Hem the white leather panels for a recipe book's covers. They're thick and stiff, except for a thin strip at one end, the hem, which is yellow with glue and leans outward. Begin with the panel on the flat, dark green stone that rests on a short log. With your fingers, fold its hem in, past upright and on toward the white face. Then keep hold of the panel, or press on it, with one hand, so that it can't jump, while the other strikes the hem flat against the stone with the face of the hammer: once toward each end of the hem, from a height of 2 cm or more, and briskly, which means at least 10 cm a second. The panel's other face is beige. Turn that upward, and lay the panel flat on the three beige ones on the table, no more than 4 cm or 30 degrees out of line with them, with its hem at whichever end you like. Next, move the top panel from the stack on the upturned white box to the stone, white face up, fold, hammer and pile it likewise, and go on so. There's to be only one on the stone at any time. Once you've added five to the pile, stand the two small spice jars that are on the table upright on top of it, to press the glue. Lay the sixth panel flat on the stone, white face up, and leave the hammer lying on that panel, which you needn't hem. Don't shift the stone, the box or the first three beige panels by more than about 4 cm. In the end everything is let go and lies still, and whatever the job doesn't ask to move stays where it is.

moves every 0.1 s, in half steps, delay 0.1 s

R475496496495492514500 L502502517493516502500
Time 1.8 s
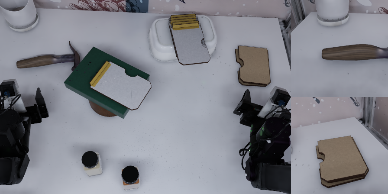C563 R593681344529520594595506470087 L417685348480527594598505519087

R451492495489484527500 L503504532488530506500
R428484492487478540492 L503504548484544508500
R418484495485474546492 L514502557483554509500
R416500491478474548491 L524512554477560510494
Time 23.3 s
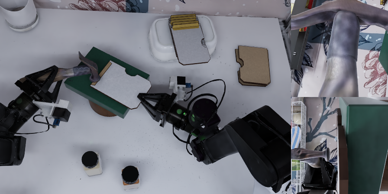C563 R502678341413503549503600499005 L449660351560487579519598501031

R508442496 L458416518497502475490
R515416491 L448404525498504483490
R538420499507504501496 L468422528484498485490
R559428508516510499496 L500458526465492480490
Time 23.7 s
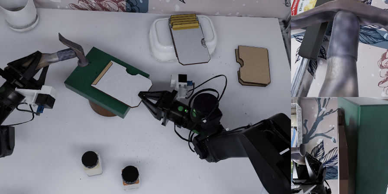C563 R504675341413509549507600493005 L441647355557479579528596504031

R572436515524512498496 L528502522446488476490
R575436517531514496496 L535524527435482473490
R577434519534514496496 L523528536432474473490
R577432522535514494496 L515524537434468474490
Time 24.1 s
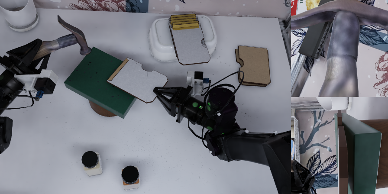C563 R515673344418515555512599491005 L445642358554489583536593489031

R577430522537514491496 L514520534437466474490
R576428523540516491496 L516518528438466475490
R578426523543516487496 L516514522440468476490
R577426524545516487496 L515508519442468478490
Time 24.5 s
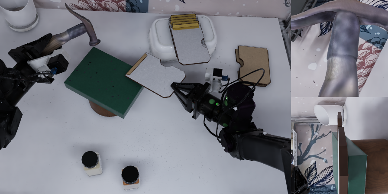C563 R527672347423518561516598491005 L450645364543509590548582469031

R580426527548516484496 L516502515444470477490
R579424528549516482496 L520500513447470477490
R576424529547516481496 L520510513449472478490
R569422528547516481496 L518520509450476479490
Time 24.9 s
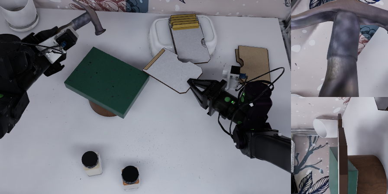C563 R540673351431522569521597490005 L454643368532527591560568458031

R538392522559504485496 L515522504457478484490
R508374516564494489496 L510514497469484488490
R502362517567490491496 L511504496477488490490
R494356518568488494496 L509496495486492492490
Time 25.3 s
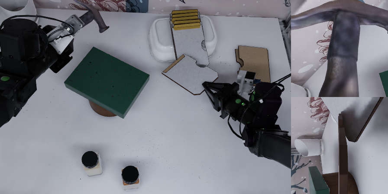C563 R550680352440531574527594482005 L455646370526542587568556452031

R488354516569488495496 L511488496493496492490
R482354517568486497496 L511484496499498494490
R482354517568486497496 L510480497
R482354517568486497496 L511478499
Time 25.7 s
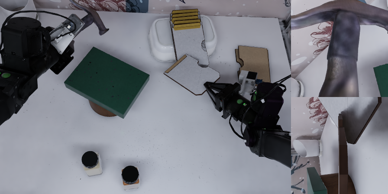C563 R551680352441532574529594483005 L455648369524548584570551451031

R482354517568486497496 L511476499
R482356517565488497496 L511476499
R490364520564490496496 L510480503498498496490
R500382523558494497496 L508488503494496495490
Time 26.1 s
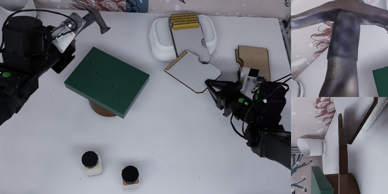C563 R551675353440527575530595489005 L456647369525547585571550451031

R510408520549498495496 L508496503489496494490
R514424518542500495496 L505510504486494495490
R515428517541500496496 L506520502484494498490
R514428518541500496496 L506522502484494498490
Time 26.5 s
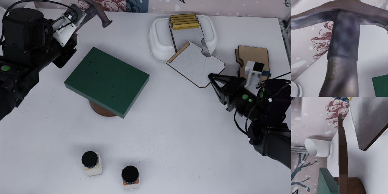C563 R553670354440523576531595496005 L458643370525548584574547451031

R512428517539500495496 L504518501486496499490
R507430518539500495496 L500512500490496500490
R502430517538498497496 L498512499493498499490
R499432514537498498496 L498512499
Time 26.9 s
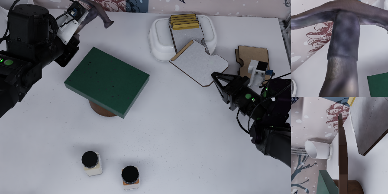C563 R555669354441522577532595498005 L459644371524552582575543451031

R499434514537498498496 L498512499
R499434514537498498496 L498510499
R499434514535498497496 L500508500
R500436513534500498496 L500506500
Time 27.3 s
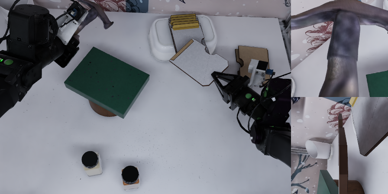C563 R554669355440521577532595499005 L459645370523553581576543450031

R500442513532500497496 L500504500
R500450510530500498496
R501458508524500498496
R501466506518500499496
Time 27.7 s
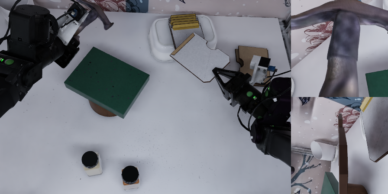C563 R554665356440516578533594506005 L459646370523554581576542450031

R499474504516500499496
R500482503510500500496
R500488503507500501496
hold
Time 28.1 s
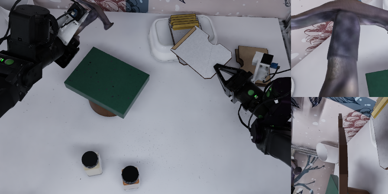C563 R554661356440510579533593513005 L459646370523554581576542450031

hold
R500506500
R500506500
R501506498
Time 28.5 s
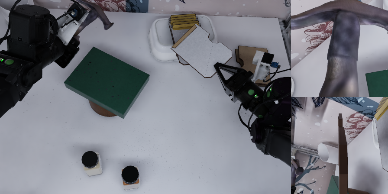C563 R554660356440509579533593514005 L459646370523554581576542450031

R500506500
R500506500
R501504498
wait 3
R501502498528498461496 L507508501486492495490
R501502498554492423496 L517514501471486488490
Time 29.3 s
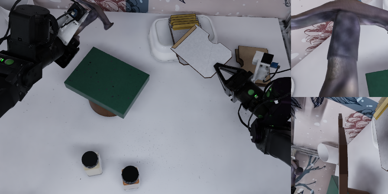C563 R554661356440510579534593515005 L459646370523554581576542450031

R501502498580490390496 L524520501459480484490
R501502498592488374496 L527524498452478481490
R500500500598486366496 L513526490463482486490
R500500500602486361496 L501526483472486494490
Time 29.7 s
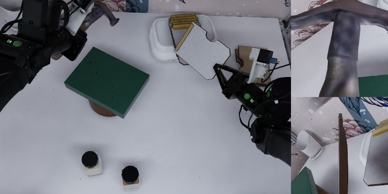C563 R555661356440510579568558544005 L463646373522564574582529450031

R500500500603486360496 L494524478481492498490
R500500500604486358496 L497514485488496499490
R500500500604486358496 L501506493493498499490
R500500500604486358496 L501502496
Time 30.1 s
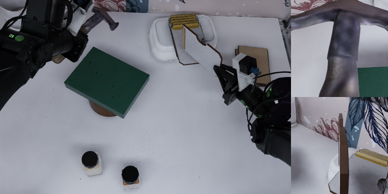C563 R555661357440510580577480560005 L463649371521570569584523451031

R524510508574496385496
R548522519543510412496
R569532528520522435496
R580536534508528448496
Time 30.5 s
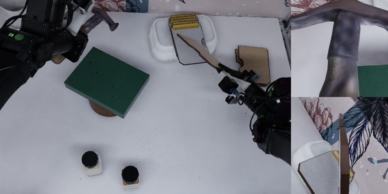C563 R558663358444512582549426545005 L463649371520571568585522452031

R581540535501530453496
R581548535496532456496
R583552534495532458496
R584550532493534460496
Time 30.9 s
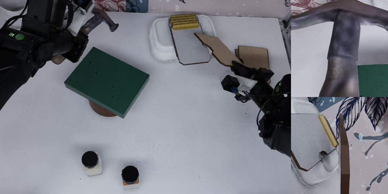C563 R570667363460520589537414536005 L463650370520571567585522451031

R586546533495534458496
R586542533496534459496
R587540534496534459496
R588538533496534459496
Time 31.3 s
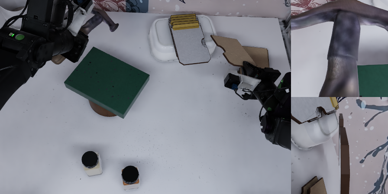C563 R582674367478528594526409533005 L463650370520571567585522451031

R590534534499534459496
R590528534500534457496
R582534531502530461496
R575540527503528464496
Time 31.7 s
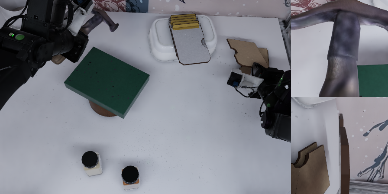C563 R594682372497533594514407533005 L463650370520571567585522451031

R552552518505520474496
R533560513506514482496
R519540507509508489496
R512524504509506492496
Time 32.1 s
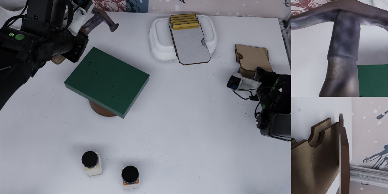C563 R600692375508533594506406533005 L463650370520571567585522451031

R510522497502506494521
R506522495500504497521
R505528494497504498536
R505536491497504498521
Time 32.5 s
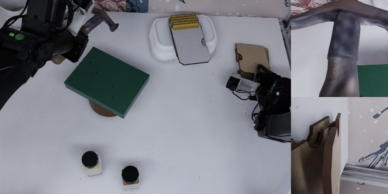C563 R601693376509529595504404529030 L463650370520571567585522451031

R505540491496504499511
R505538491494504498500
R501526466496504499500
R498518443496504499500
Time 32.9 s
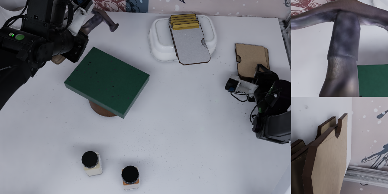C563 R601696376509529595504404529045 L463650370520571567585522451031

R479500428496502499500
R463466436501498498500
R450446444504496498500
R458456463
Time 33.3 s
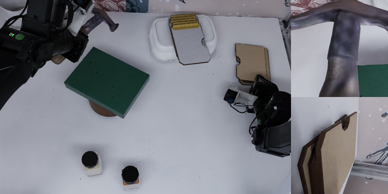C563 R599696366509530595504405530045 L463650370520571567585522451031

R453468459500496500500
R452476451497498500500
R444472439494496501500
R457482454494498501500
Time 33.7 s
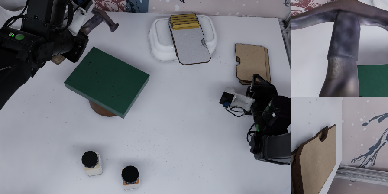C563 R591687360505525597501403525045 L463650370520571567585522451031

R460488454493498502500
R456498449489500504500
R445494437486498505500
R460494451489500504500
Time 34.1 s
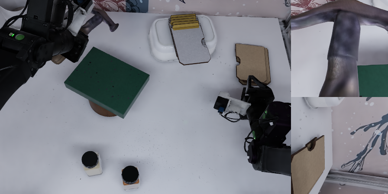C563 R583679354501521598499402521045 L463649371520571567585522451031

R459500458488500503500
R452512458485498503500
R455520463483498502500
R453516479486498502500
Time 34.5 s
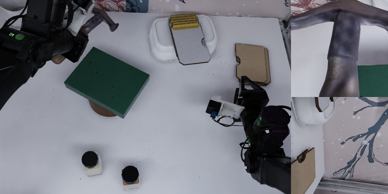C563 R574671349496518598499402518045 L463649371520571568585522451031

R447522497487500500500
R435526518489496501500
R438516538494496501500
R451512548497498500495
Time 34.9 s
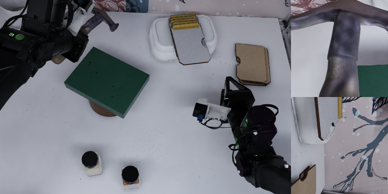C563 R563672349490521597497402520045 L463649371520571568585522451031

R456504544502498501495
R463498537
R476498524
R481500518502502501500
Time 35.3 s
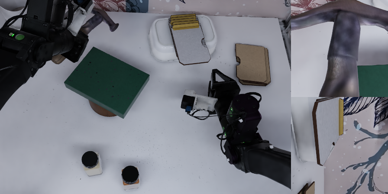C563 R556673357487520597496402520041 L463649371520571568585522451031

R482504517502500501500
R481506518
R481506515
R482502514500500500500
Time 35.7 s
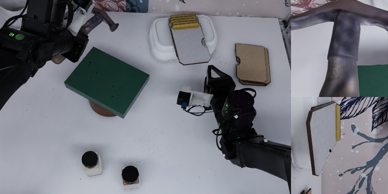C563 R553673359486519597496402519041 L463649371520571568585522451031

R483504512
R485508513497500500500
R484510511
R489510507
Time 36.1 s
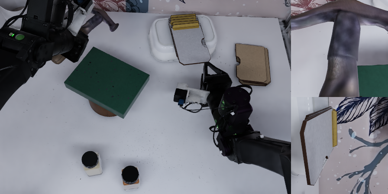C563 R551672362485518597497402517041 L463649371520571568585522451031

R492512504
R494512501
R494510501
R496510499
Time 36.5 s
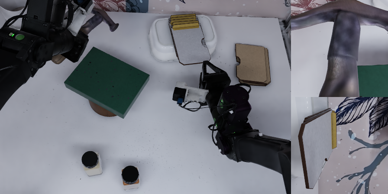C563 R550672362484518597496402517041 L463649371520571568585522451031

R496510499
R497510500
R500510500
R502508501
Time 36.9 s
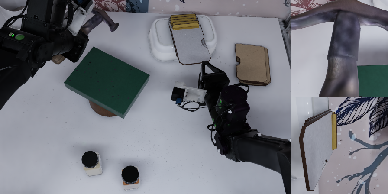C563 R549672362485518597497402517041 L463649371520571568585522451031

R501508498
R501508498
R498504499
R498504499
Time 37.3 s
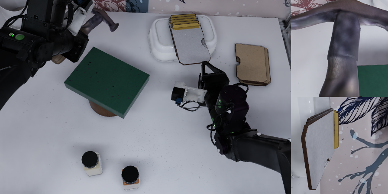C563 R550673362485519597497402519041 L463649371520571568585522451031

hold
hold
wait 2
R500520513507500501500
R500538526512500501500
